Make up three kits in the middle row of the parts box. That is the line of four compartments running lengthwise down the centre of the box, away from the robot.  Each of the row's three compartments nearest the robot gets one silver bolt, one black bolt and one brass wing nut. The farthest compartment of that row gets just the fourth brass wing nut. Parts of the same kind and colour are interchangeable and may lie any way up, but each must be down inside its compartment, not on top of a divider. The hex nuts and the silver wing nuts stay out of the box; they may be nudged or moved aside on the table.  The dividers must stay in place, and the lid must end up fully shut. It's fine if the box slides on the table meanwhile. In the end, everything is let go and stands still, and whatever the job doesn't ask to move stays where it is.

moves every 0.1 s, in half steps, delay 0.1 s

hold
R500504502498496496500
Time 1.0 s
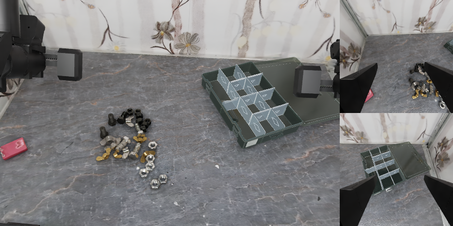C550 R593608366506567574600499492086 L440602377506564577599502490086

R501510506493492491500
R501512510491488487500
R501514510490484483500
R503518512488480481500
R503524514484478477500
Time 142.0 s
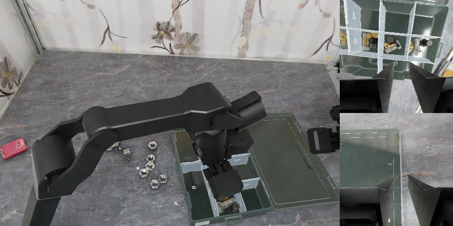C550 R610659361481585550598514515022 L530647336515599507532501405026

L383420637518446472500
L361416631524442472500
L342414616526442474500
L326414599528440473500
L318418578530440475500
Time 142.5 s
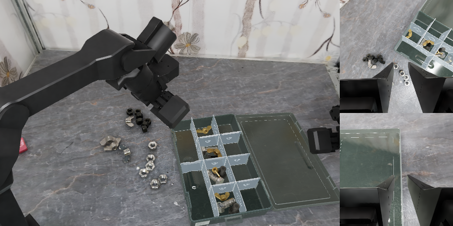C550 R610659361481585550598514515022 L497626369528589536573504431026

L320428554530442479500
L328432531529446485500
L342440512529450487500
L367450496525458490500
L391460489521464492500
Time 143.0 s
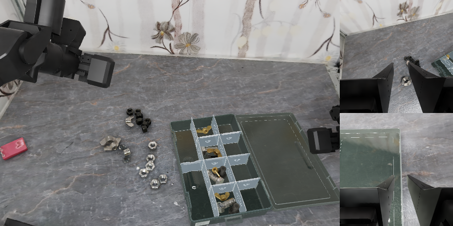C550 R610659361481585550598514515022 L454607379516571568596504473026

L421472489516474497500
L453484490510484497500
L482494496504494500500
L496502498
hold
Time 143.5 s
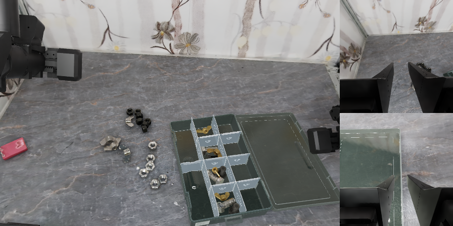C550 R610659361481585550598514515022 L440602377506564577599503490026

hold
hold
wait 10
R498510500 L500500500500500500540
R500520502 L500500500500500500540
R500528502 L500500500500500500540
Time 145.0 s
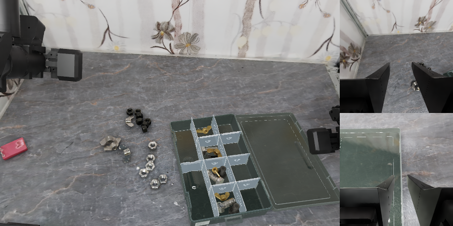C550 R610660361481585550598513515022 L440602377506564577599503490050

R498528502 L500500500500500500523
R498526502 L500500500500500500508
R498528500
R500530500
R500530500
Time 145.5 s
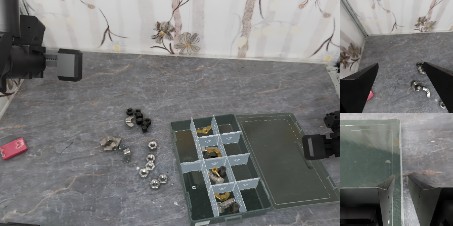C550 R609667361481585550598513515022 L440602377506564577599503490083

R500520500
R500514500
R502506500500500500495
R500504500500498500495
R500502500500498500492
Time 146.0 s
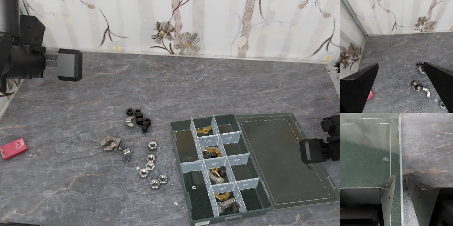C550 R609671361481585550598513515016 L440602377506564577599503490083

R500502500500500500495
R500500500500500500494
R500500500498500500496
R502500500500500500495
hold
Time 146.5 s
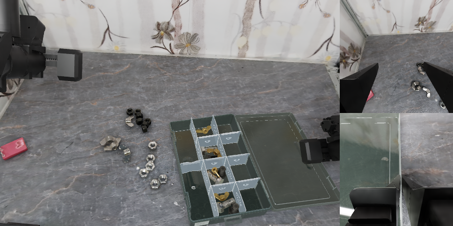C550 R609671361480585549598514516001 L440602377506564577599503490083

hold
hold
R500488500501500492500
R502474500503500486500
R502470500503500484500
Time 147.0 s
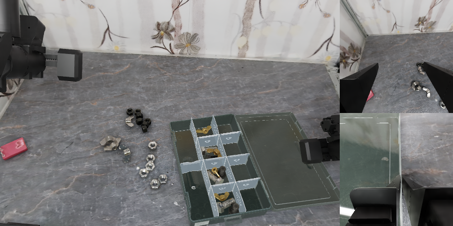C550 R609670361483585550598511516001 L440602377506564577599503490083

R502470500503500484500
R502480500501502490500
R500480500501502490500
R498474500503500486500
R498468500505500484500
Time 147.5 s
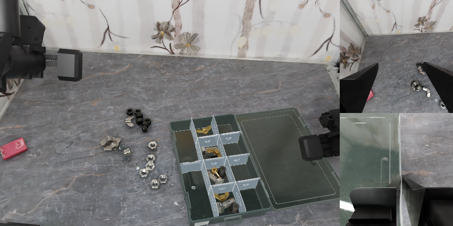C550 R610664361493586551599498516001 L440602377506564577599503490083

R500470500503500484500
R500482500501500490500
R498480500503500490500
R496474500503502486500
R494470499503500484500
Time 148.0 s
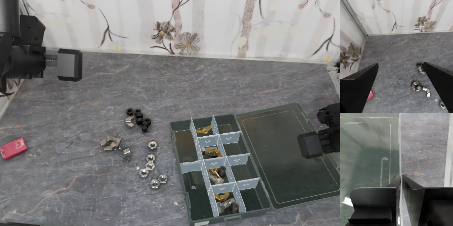C550 R610658361503585553598486516001 L440602377506564577599503490083

R496468498503500484500
R496478500503500490500
R494480501503500490500
R494476499503500486500
R492470499503500484500
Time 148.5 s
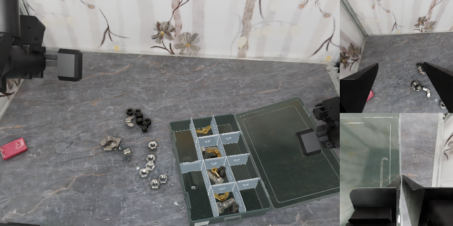C550 R609652361513583555595474516001 L440602377506564577599503490083

R492472497503502484500
R494482499503502490500
R494480499503500490500
R490476499503500488500
R488470499503500484500
